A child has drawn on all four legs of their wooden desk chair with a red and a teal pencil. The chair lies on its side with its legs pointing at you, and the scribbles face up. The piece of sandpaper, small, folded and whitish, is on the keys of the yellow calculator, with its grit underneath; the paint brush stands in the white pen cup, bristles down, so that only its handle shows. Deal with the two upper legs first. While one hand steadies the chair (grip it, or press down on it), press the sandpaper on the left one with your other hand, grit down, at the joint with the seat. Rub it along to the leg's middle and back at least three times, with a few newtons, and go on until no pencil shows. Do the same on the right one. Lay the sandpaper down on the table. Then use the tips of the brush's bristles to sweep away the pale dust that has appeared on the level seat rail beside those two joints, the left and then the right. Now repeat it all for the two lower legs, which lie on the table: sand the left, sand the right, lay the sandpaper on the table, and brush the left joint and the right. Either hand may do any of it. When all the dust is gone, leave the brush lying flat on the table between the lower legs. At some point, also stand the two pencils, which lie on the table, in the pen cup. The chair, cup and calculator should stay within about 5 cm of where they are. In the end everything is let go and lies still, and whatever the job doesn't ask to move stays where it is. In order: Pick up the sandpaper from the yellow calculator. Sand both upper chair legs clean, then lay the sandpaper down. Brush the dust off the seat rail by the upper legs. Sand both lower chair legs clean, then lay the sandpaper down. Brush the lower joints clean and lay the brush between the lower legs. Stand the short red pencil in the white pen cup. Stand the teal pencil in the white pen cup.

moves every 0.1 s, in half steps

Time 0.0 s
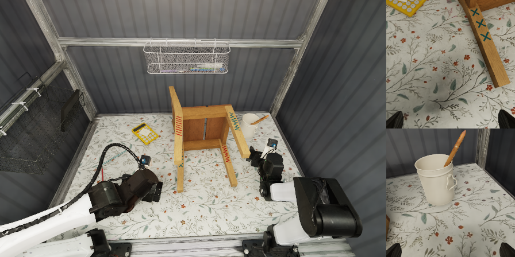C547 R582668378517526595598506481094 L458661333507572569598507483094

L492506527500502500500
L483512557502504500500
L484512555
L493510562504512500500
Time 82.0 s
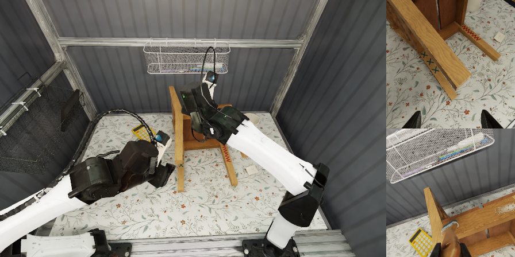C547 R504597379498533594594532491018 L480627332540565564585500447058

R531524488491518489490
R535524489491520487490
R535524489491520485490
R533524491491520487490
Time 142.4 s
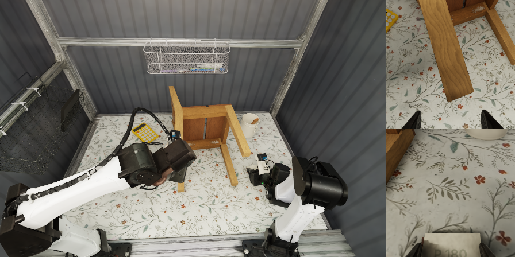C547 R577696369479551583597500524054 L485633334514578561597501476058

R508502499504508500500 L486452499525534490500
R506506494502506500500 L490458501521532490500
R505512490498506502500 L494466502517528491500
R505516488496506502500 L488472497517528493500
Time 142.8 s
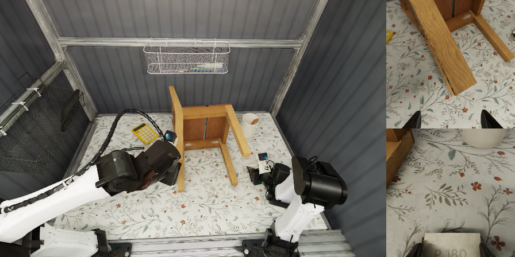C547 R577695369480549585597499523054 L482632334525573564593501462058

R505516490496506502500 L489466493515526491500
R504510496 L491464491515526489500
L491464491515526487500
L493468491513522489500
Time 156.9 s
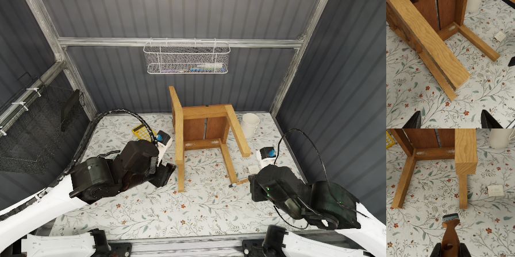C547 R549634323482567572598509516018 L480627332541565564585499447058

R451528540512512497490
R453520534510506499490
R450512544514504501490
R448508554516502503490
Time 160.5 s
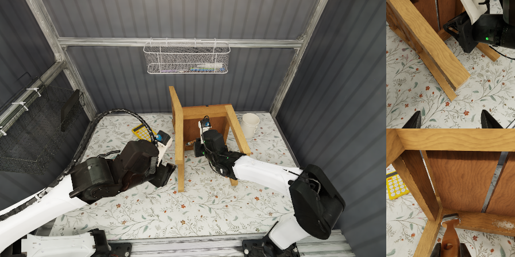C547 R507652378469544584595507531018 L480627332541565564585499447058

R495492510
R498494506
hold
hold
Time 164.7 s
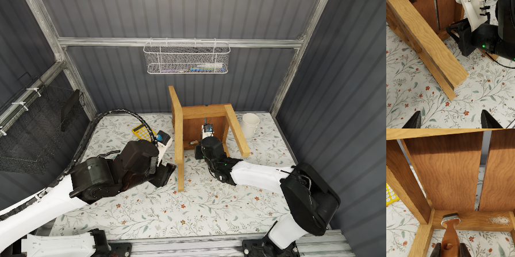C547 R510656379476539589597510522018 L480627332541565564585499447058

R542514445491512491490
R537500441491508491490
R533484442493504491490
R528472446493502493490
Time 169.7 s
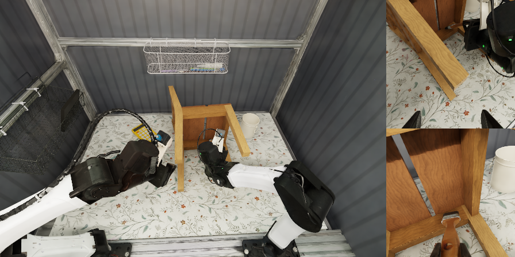C547 R526659379516533593597512479018 L480627332541565564585499447058

R496524498490502499490
R504524498490508499490
R508524501488510497490
R514526501488514495490
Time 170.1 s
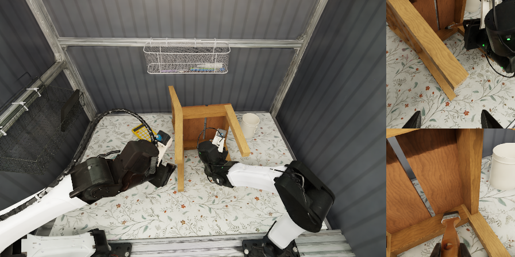C547 R527658379518534592596515476018 L480627332541565564585499447058

R520526502491518493490
R524528502491520491490
R516528499491512489490
R508528495491504487490
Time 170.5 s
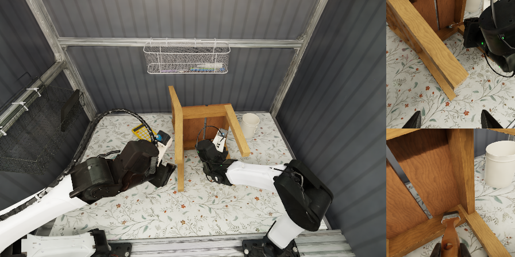C547 R528658379522535591594517471018 L480627332541565564585499447058

R501528492491496487490
R493528489491490487490
R487526487491484487490
R481526484491480487490
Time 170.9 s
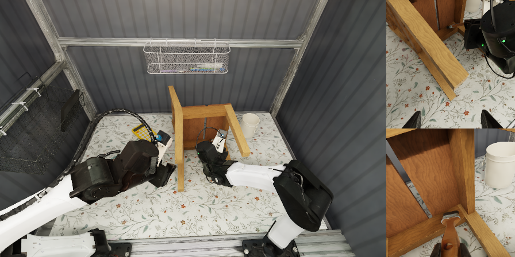C547 R527659378521534592595516472018 L480627332541565564585499447058

R475524482491476489490
R469522483491472491490
R470518478491474493490
R468516471490474495490
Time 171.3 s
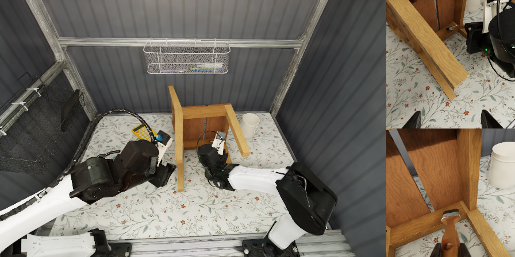C547 R526659375515534593597513479018 L480627332541565564585499447058

R473502464492480495490
R481488458492486495490
R493472459494494496490
R503462462494500496490
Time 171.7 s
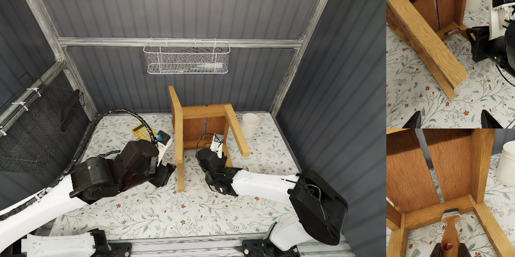C547 R522656369508536593598512487018 L480627332541565564585499447058

R508474477496504496490
R507484491496504496490
R506494500498504496490
R504494502
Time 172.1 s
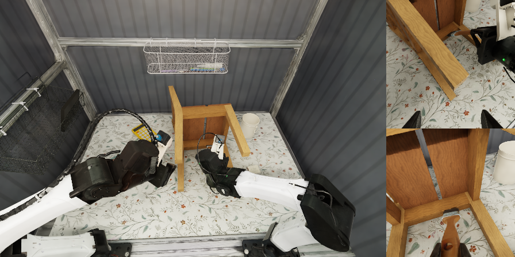C547 R523655366509538592599510486018 L480627332541565564585499447058

R502490504
R500490504
R500490506
R498492504
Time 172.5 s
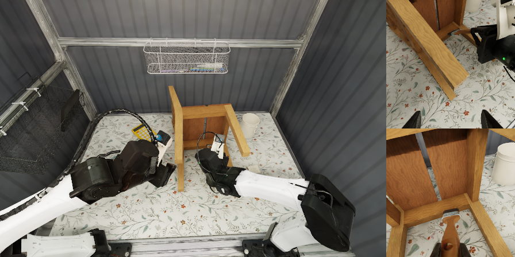C547 R523654366510537592598510485018 L480627332541565564585499447058

R500496502
hold
hold
hold
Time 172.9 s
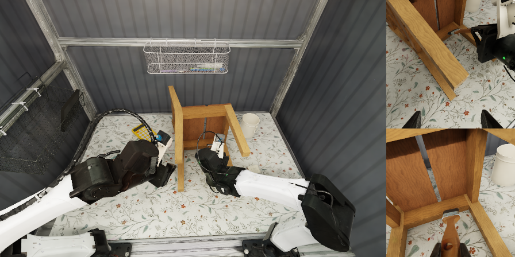C547 R523653366510537592598510485018 L480627332541565564585499447058

hold
R496504480500492496506
R493506459503484492500
R485516459505470488500
R480522470509462483500
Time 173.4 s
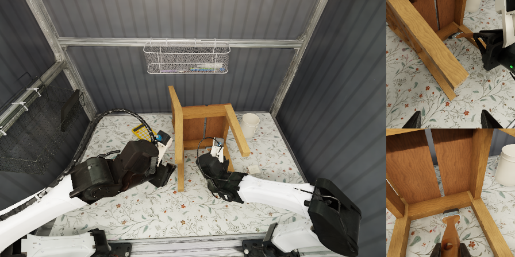C547 R522654362505536593599508491018 L480627332541565564585499447058

R475542492511460485500
R466556499511458487500
R470560500509468493500
R476558498504478496500
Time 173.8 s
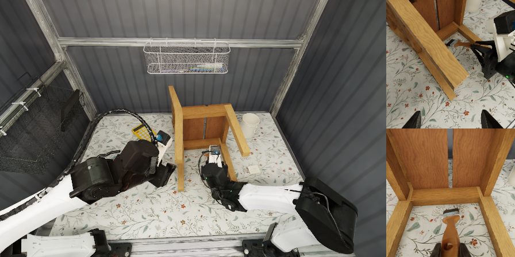C547 R520664360493534594600499508018 L480627332541565564585499447058

R483552485502486502500
R490552471498490504500
R497568460492492501500
R498584454484492499500
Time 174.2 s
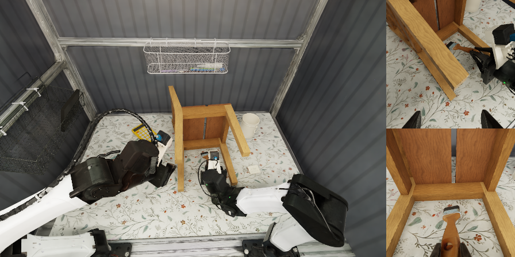C547 R519669358491532594600500509018 L480627332541565564585499447058

R500598454480492496500
R504608454478492496500
R505592464480492494500
R508584471482492495500
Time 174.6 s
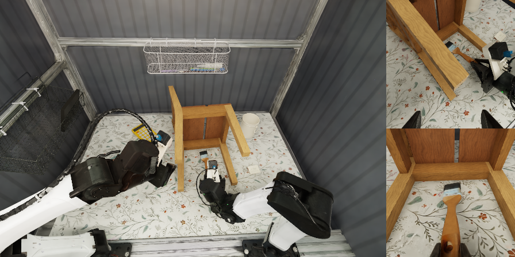C547 R519679353490538592599500510018 L480627332541565564585499447058

R506570476484494497500
R506572474484494497500
R506564476484494497500
R506558478486492497500
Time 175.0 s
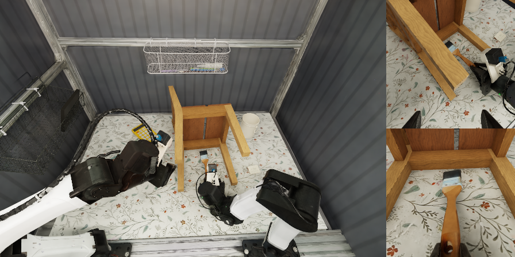C547 R519685352491541591600501510018 L480627332541565564585499447058

R506552480488492497500
R506552480488492495500
R506550480488492495500
R506548480488494495500
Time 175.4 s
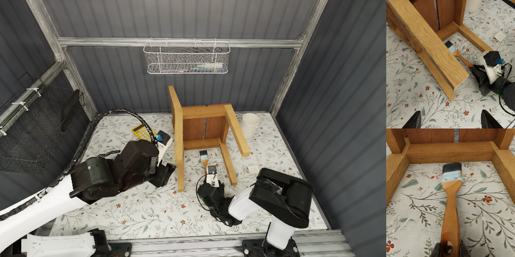C547 R519688351491542590600501510018 L480627332541565564585499447058

R508548481488494497500
R508546481488492497500
R507540483488492495500
R507534483488492495500
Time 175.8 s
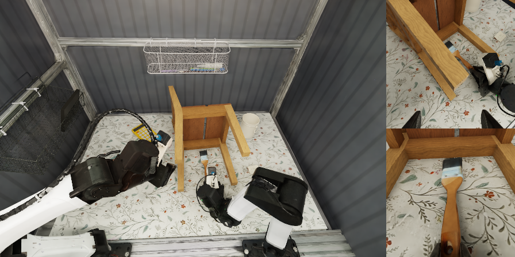C547 R519691351491543590600501510018 L480627332541565564585499447058

R507532483490492495500
R507532483490492495500
R507532483490492495500
R507532483488492495500
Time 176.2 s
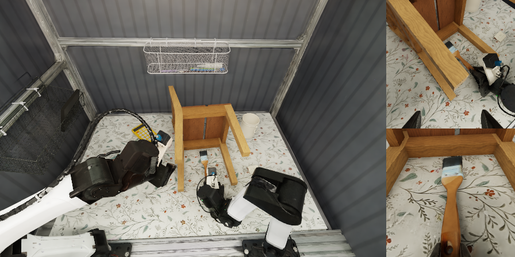C547 R519692351490544589599501510018 L480627332541565564585499447058

R507528487490494495500
R505520490492496495500
R504514494496498496500
R504508496
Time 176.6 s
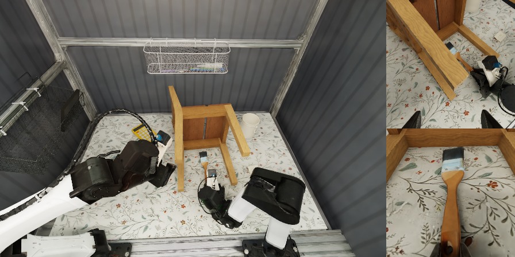C547 R519694349488547588599501513018 L480627332541565564585499447058

R504504498
hold
hold
hold
R502498500500502498522
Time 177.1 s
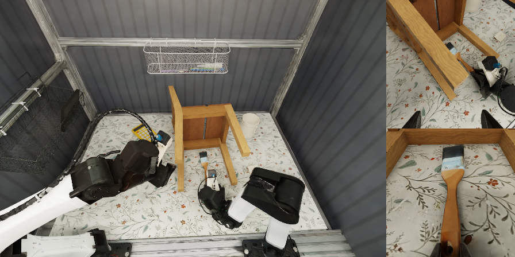C547 R520695349488548587599500513022 L480627332541565564585499447058

R502498500500502498522
R502496502500502500514
R498492504
R498490504
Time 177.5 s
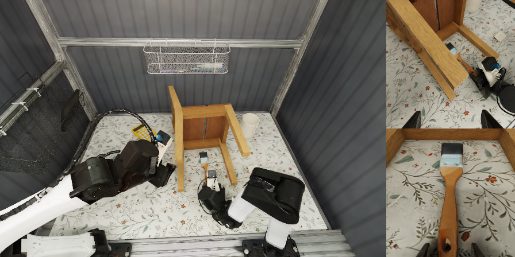C547 R520696348489549586599498513039 L480627332541565564585499447058

R496490504
R496460506501498510500 L472514496498494502500
R493430507499494516500 L446528494496488504500
R491436507499494516500 L448526494496488504500
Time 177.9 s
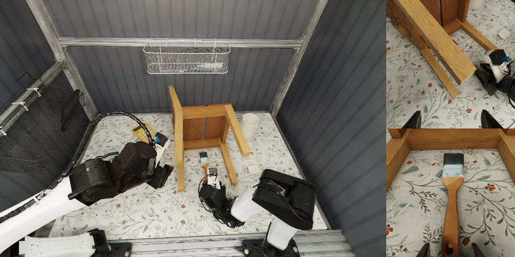C547 R520692349487548587599502514039 L478629332539566565586500448058

R492438505493492513500 L440526493496484502500
R490452501485488509500 L434532495494482502500
R488432505485486515500 L418548495492478505500
R486444505489486515500 L436534495494484504500
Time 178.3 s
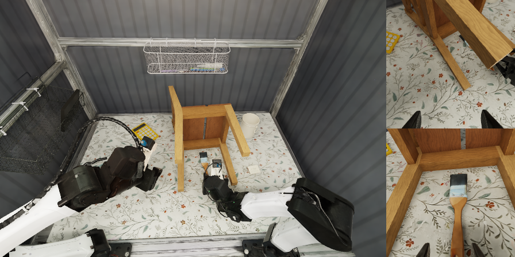C547 R519677351479546586598514516039 L466634332532568566590500457058

R484448503485484513500 L440536495494484504500
R484454501481482511500 L438542499492484503500
R480430504481480517500 L424552500490480503500
R480440502487484517500 L444538496492486503500
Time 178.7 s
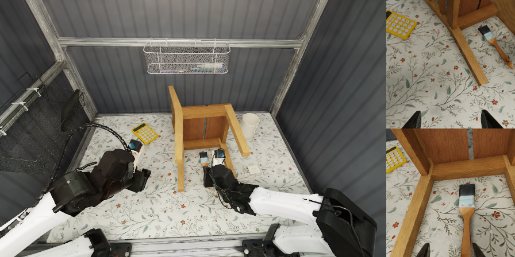C547 R518666353471549582595522520039 L455640333523570568595500469058

R480442500485482517500 L450536496492490503500
R480448498483480515500 L448542500492490503500
R480426504482478521500 L431554505490484503500
R480432502488482519500 L454538498494492502500
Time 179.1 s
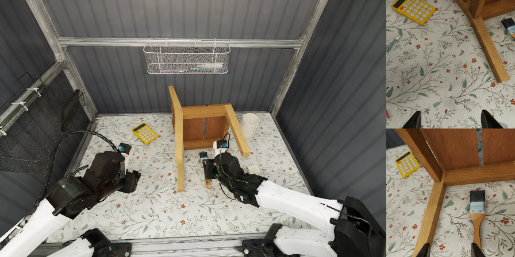C547 R516659354464552578593530523039 L446647334515573567598500478058

R478430500486480519500 L460534503496494500494
R478434498484478519500 L457536509496492500494
R476416502482476523500 L441548513494486500500
R480432500488482519500 L461532509496492500500
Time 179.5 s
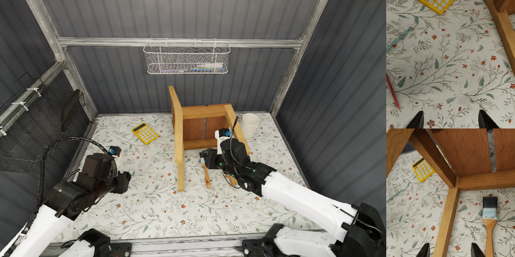C547 R515647357455552572588540526039 L435653334507575566599500489053

R478432496486478519500 L465532511498494500495
R480436496482476519500 L463534517498492498495
R478416502482476523500 L446546522496486498500
R478434502486480519500 L463532517498492498500
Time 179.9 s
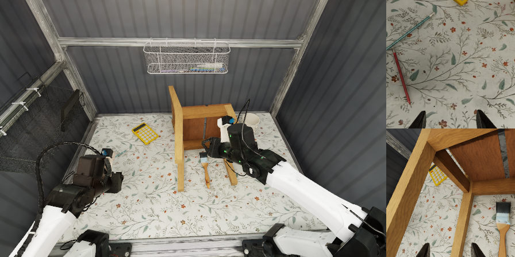C547 R514635359446551567582550529039 L426660336500578563600501500048

R476440496484476519500 L466532519498494498495
R478442498480474519500 L462536523498494498494
R480422504480474520500 L448548526496486500500
R480434500486478519500 L464536521498492500500
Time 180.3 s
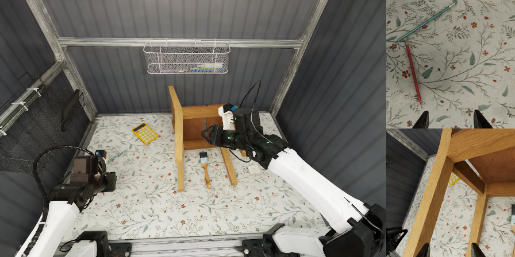C547 R512624361437550559575559530039 L417667338494580560600501509043

R480436494484476519500 L468534526500492498500
R482438495482474519500 L460536529500490498500
R482420503480472520500 L445546532500484498500
R482438497487476517500 L462534525500490498500
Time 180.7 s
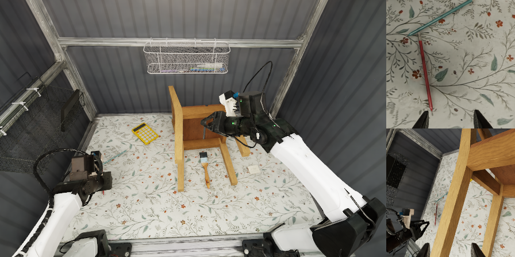C547 R511611364427546551566568532039 L408675341488583554598501520043

R483440493485474517500 L466536527500490498500
R485446491483474515500 L466530529504488498500
R486438499483476517500 L462536529502486498500
R488444495485478515500 L466536523500486498500
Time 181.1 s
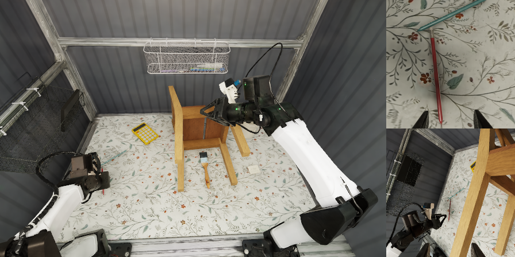C547 R509601366421544542559574533039 L402682344484585550596501527043

R489462489487480513500 L474522520502490498500
R491470489487482511500 L480518519504490498500
R491476491489484509500 L485518513504490498500
R492474495491484509500 L489520509502492498500
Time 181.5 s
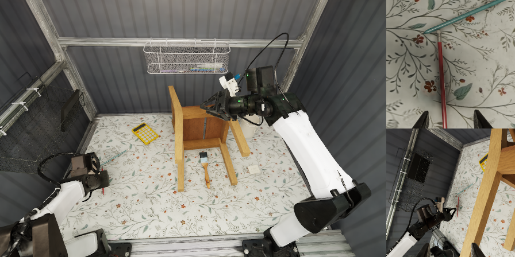C547 R509596365417543536554578532039 L399686347483585550595501531043

R492476495493486507500 L490520505500492498500
R494478496493486507500 L488518505500490498500
R494478496495488508500 L488518505500490500500
R494480496495488508500 L488520503498490500500
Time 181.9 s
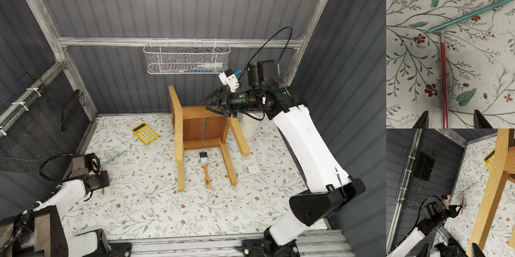C547 R508593366415542533551580531039 L398688348482585549594500534043

R494482496495488508500 L490516501498492500500
R494486498498490506500 L492510499500494500500
R494492498498492504500 L494506500
R494496498498492504500 L494506498
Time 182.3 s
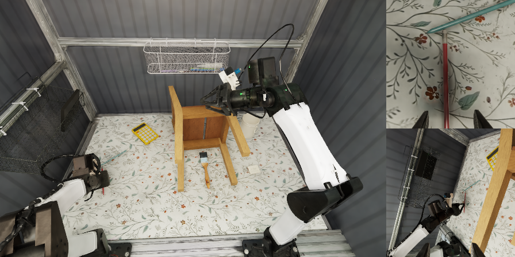C547 R508592366414542531550581530039 L398689348481585549593500535043

R494496498500492504500 L496506498
R494494498500492504500 L496506496
R494494500502492504500 L498506496
R496494500502494504500 L498504496
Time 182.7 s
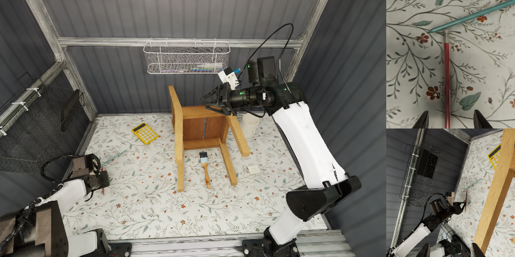C547 R508592365414541529549582530039 L397690348481585549593500537043

hold
hold
hold
hold
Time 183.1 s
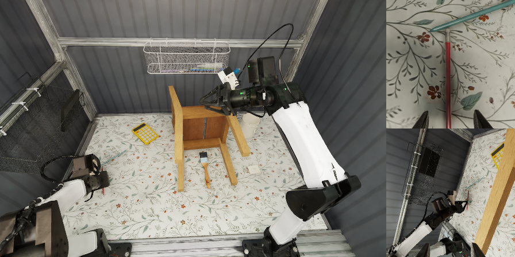C547 R508591365413540528548582531039 L397690348481585549593500537043

hold
hold
hold
hold
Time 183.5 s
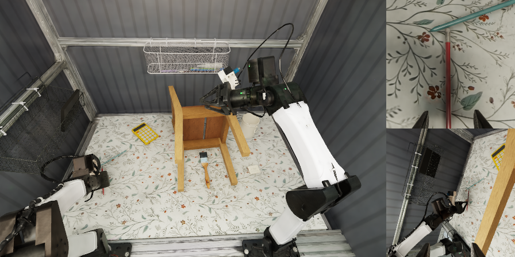C547 R508591365412540528547582532039 L397690348481585549593500537043

hold
hold
hold
L498520504
L494542506
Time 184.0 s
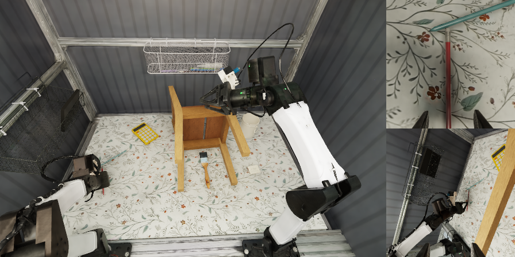C547 R508591365412539528547582532039 L397692347481586548593500537043

L494550506
L495538510
L497512518508500503490
L502512506502502500490
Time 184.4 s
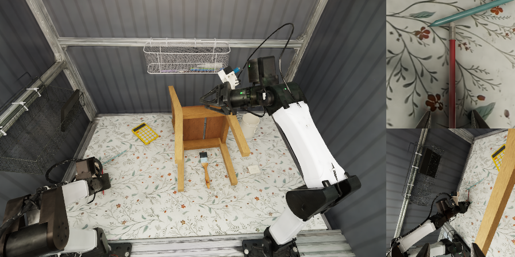C547 R508591365412539528547582532039 L395697349479585549592501538036

L504512496498502498462
L507512493496502498467
L509512491496502498488
L511512491494502496500
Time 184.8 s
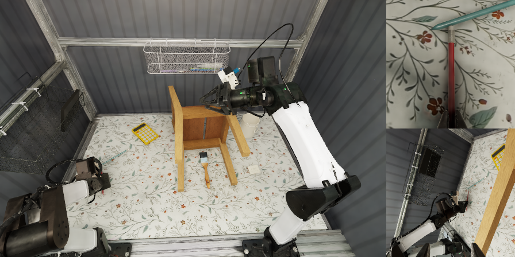C547 R508591365412540528547582532039 L395697349478584550592501539005

L511512491494502496500
L511512491494502496500
L509492491494502496496
L509472491494502498496
L507448491494502498496
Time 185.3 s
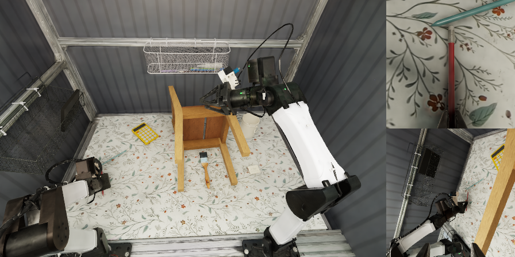C547 R508591365413540528548582532039 L395697349479585549592501539005

L506426496
L500432506
L499448512
L499470510
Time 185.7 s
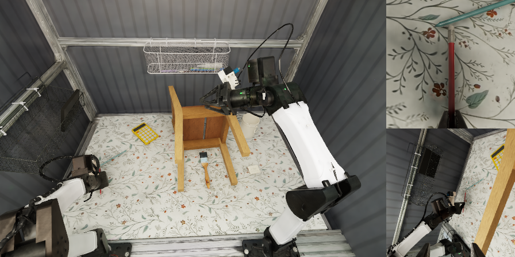C547 R508591365413540528548582532039 L396691346480587545592501539005

L499474514506502500496
L496470520510500503496
L496468524512500503496
L494470524512500503496
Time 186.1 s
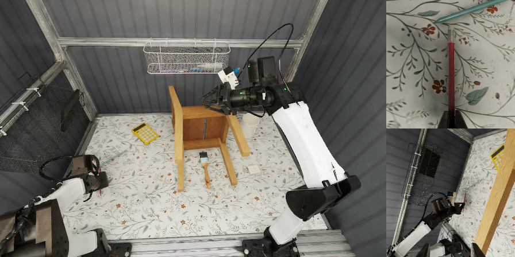C547 R508591365413540528548582532039 L396690346480588544592501539005

L496476520510500503496
L497486512506500500496
L500494506
L500496504
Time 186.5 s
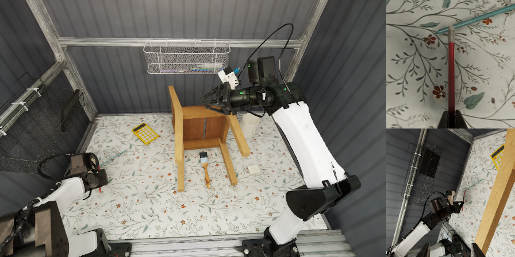C547 R508591365413540528548582532039 L396688348480586547592501539005

L500496504
L500498504
hold
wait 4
L520480502504508506496
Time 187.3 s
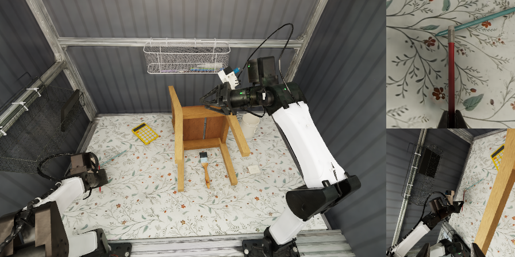C547 R508591365413540528548582532039 L396687348480585548592500539005

L540460505507516513496
L565432509513526519496
L574420508512528523496
L578416506512528527496
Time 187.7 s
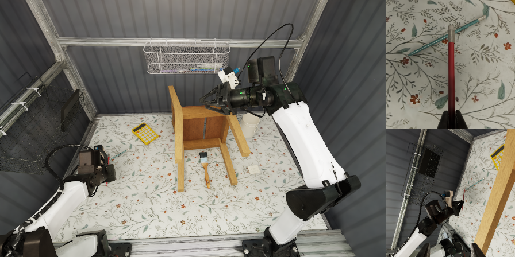C547 R508591365413540528548582532039 L409675353484577561598504521005

L574418506512526529496
L568422503512524529496
L564424505512524529496
L561422509514524527496
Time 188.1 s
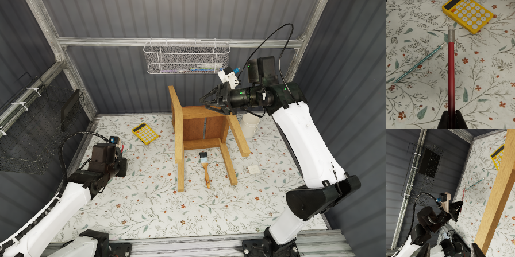C547 R508591365413540528548582532039 L426660356490568572599512502005

L561420511518526528496
L561420513520528528496
L563418515522530528496
L565416517524530526496
